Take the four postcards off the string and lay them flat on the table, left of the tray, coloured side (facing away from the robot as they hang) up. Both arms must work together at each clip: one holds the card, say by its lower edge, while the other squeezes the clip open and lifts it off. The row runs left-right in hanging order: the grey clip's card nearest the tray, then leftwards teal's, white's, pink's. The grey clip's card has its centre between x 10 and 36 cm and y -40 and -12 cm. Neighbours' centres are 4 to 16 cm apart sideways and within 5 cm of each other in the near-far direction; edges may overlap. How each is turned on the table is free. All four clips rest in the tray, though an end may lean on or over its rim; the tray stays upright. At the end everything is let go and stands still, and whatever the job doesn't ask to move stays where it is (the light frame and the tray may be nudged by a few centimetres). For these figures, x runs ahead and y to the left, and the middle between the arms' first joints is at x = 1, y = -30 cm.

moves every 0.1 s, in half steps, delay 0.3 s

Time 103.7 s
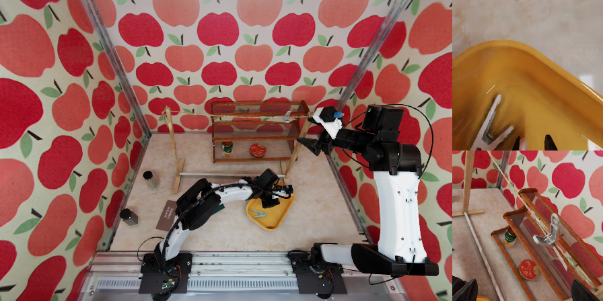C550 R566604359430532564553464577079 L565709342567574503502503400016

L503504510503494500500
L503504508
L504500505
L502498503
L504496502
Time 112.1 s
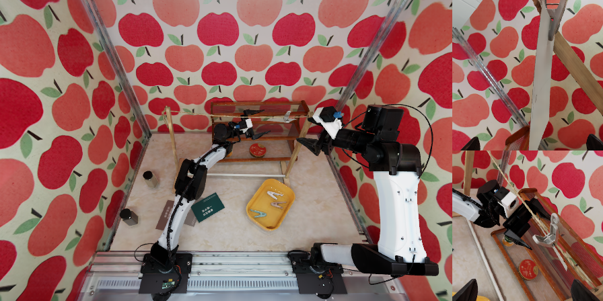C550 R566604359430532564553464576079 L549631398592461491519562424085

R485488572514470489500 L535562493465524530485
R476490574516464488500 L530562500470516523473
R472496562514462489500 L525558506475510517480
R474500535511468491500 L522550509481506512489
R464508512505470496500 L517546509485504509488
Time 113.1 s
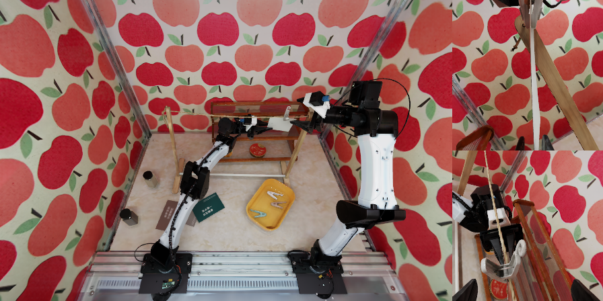C550 R561601378419530551530446579079 L553636394594475478494551414011

R467514500495484504500 L498494501
R468514502495484504500 L496488498
R468518504495486504500 L496488498
R472514504497488502500 L496494498
R478510501497490502500 L497494500
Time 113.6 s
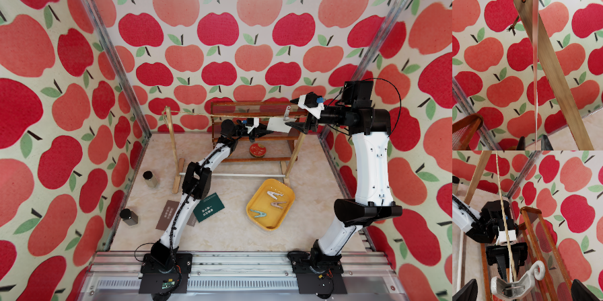C550 R557603378416530545524446581079 L555641396595476479492545411010

R484506499497492502500 L497494500
R486506501497492502500 L497494500
R486506501497492502500 L499494498
R484506499497492502500 L499496498
R489504499497494502500 L499496498
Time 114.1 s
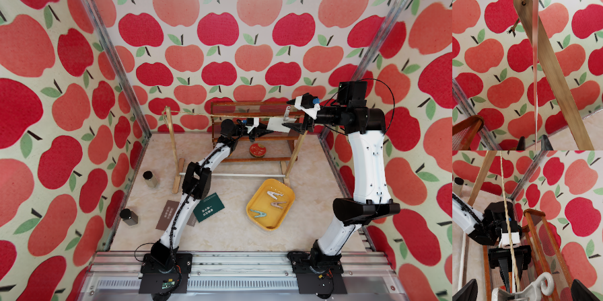C550 R555604379415530544523447581079 L555641396595476479492546411010

R492502496
R496498495
hold
hold
hold
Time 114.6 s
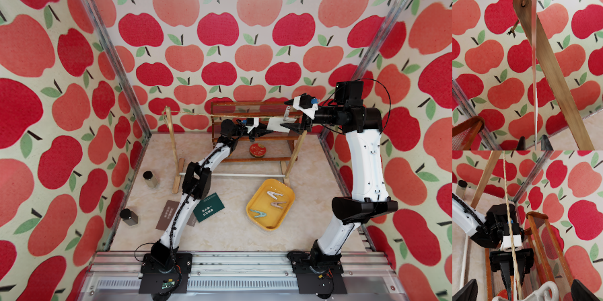C550 R553604379414530541521448583079 L555641395595476479492546412010

hold
hold
R502504499498500501473 L500498500500500500490
R502504496498500501473 L500498500500500500490
R502504496498500501460
R501498494500502500460
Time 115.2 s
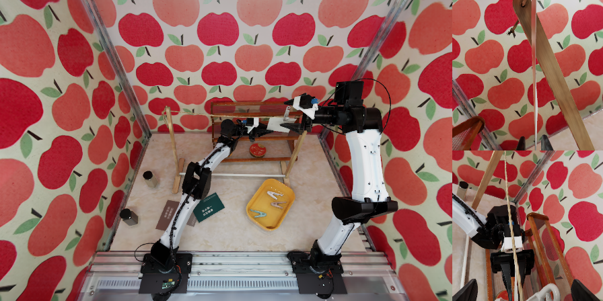C550 R553604378413530540521448583068 L555641395595476478492546412002

R502492493503502500469
R505494496504504499488
R505494496503504498491
R506494498503504498491
R506494498503504498492
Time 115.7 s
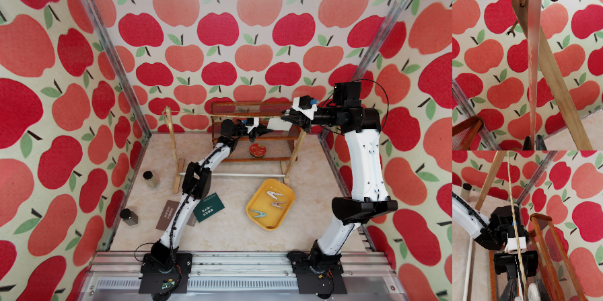C550 R552606378413530538520450584019 L555641395595476478491546411002

R504482492504504502490 L499504498
R503472488505504504490 L499512498
R503474488505502504490 L499512498
R500472487505500504490 L500518500
R500474490504500505490 L500520500
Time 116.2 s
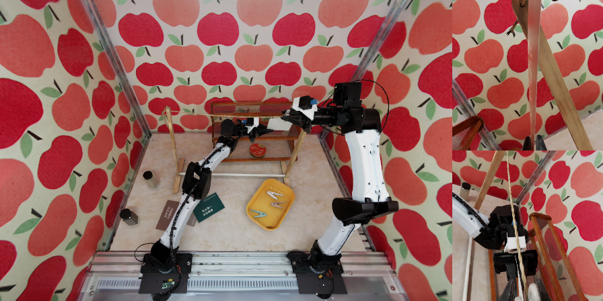C550 R553604378413529540521449583019 L555641395595476478491546412002

R500472490505500506490 L501524502
R501480492504500505490 L500524503
R500478490504498505490 L500522503
R499478488504498505490 L501524502
R499476488505498506490 L501526502
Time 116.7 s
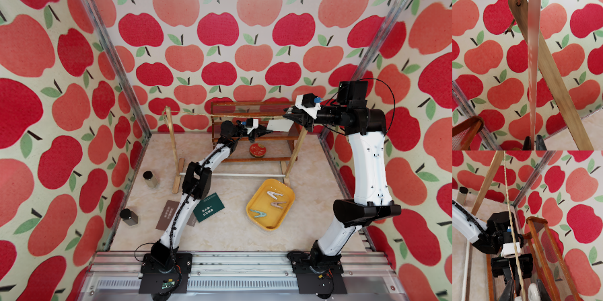C550 R553601376413527541523448582019 L555642395594476478492547412002

R500474487505498506490 L502526503
R499476488505498506490 L500520503
R498484491504496505490 L500518503
R498488494502496503490 L501520504
R499492496 L502518503
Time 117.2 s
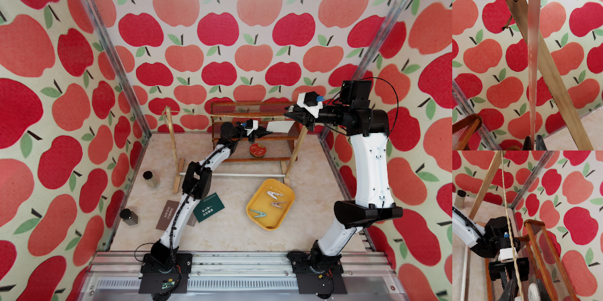C550 R553598375413525542525448581019 L555644395594475478492548413002

R499492496 L502518503
R499494496 L502516503
L501510502
hold
hold
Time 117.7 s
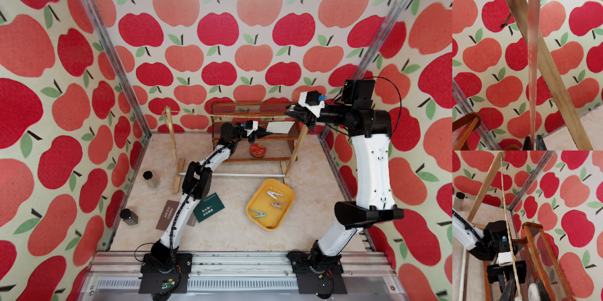C550 R553596374412524542525446581019 L555646395595476478492546412002

R500506503
R499508506 L500496500
R499508506 L498496501
R499508506 L498496501
R500508507
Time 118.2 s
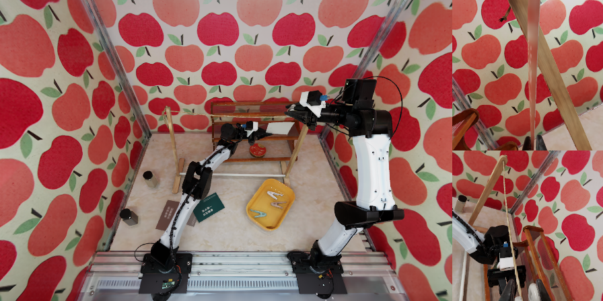C550 R552595373412523541524446581019 L555647395595476478491546411002

R500508507 L500496500
R501506504 L500496500
R501504504 L500496500
L500496500
L500496500
L500496500
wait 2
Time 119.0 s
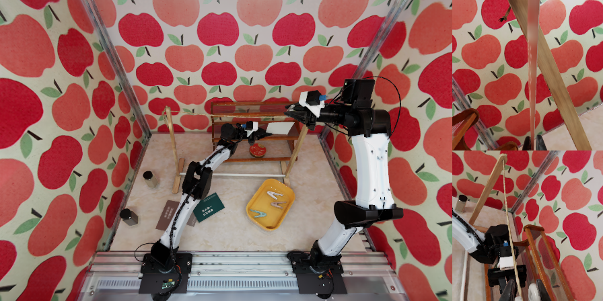C550 R552596374412523541524447582019 L555647395595476478491546411002

hold
hold
hold
hold
L496504485502494506499
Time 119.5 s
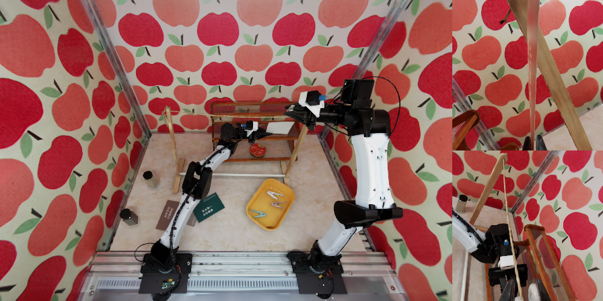C550 R552597374412523541524447582019 L555646395595476478492546412002

L492506470506488511499
L486504445509478521499
L483478425520472523499
L480472412528468526499
L480486412530466530499
L473524425525462536499
L465556438519460541499
